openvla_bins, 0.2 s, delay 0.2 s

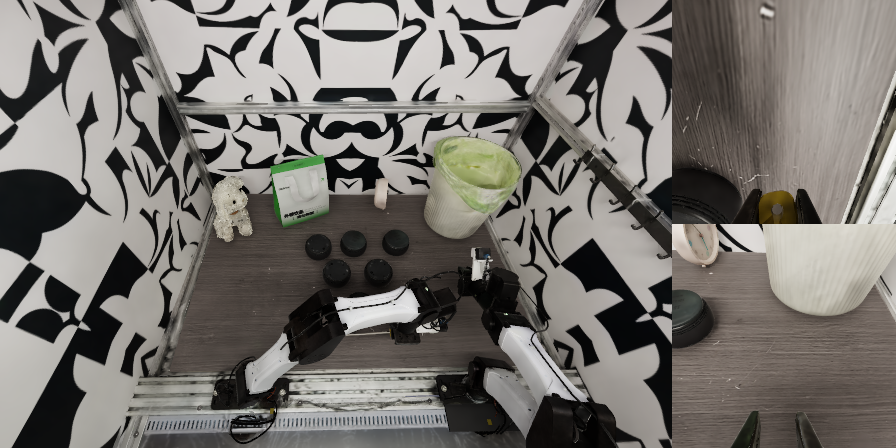R 401 143 882, -2 -38 92, 100 -3 1, 22. L 175 309 814, -6 58 81, 3 82 -58, 22. Camera 898, 2 -63 -78

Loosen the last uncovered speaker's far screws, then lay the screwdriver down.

128 128 128 128 128 128 59 127 132 133 127 127 128 0
